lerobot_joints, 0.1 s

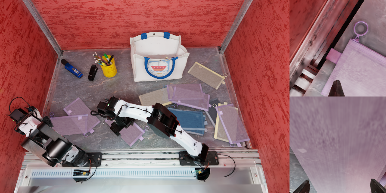R joints 66 136 114 -78 -7 21, 156 83 23, -17 -12 -98, 69 -72 -3, 83. L joints 56 77 40 -34 8 22, 169 517 45, 28 19 -94, 55 -83 0, 0. Camera -142 -30 982, 47 0 -88, -1 -100 -1
{"right_j1.pos": 65.6, "right_j2.pos": 135.9, "right_j3.pos": 113.8, "right_j4.pos": -78.2, "right_j5.pos": -6.8, "right_j6.pos": 21.0, "right_grip.pos": 88, "left_j1.pos": 56.4, "left_j2.pos": 76.9, "left_j3.pos": 39.8, "left_j4.pos": -33.7, "left_j5.pos": 8.1, "left_j6.pos": 21.6, "left_grip.pos": 0}

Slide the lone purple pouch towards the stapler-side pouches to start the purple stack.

{"right_j1.pos": 65.6, "right_j2.pos": 138.1, "right_j3.pos": 113.7, "right_j4.pos": -79.3, "right_j5.pos": -6.6, "right_j6.pos": 20.0, "right_grip.pos": 89, "left_j1.pos": 56.4, "left_j2.pos": 76.9, "left_j3.pos": 39.8, "left_j4.pos": -33.7, "left_j5.pos": 8.1, "left_j6.pos": 21.6, "left_grip.pos": 0}
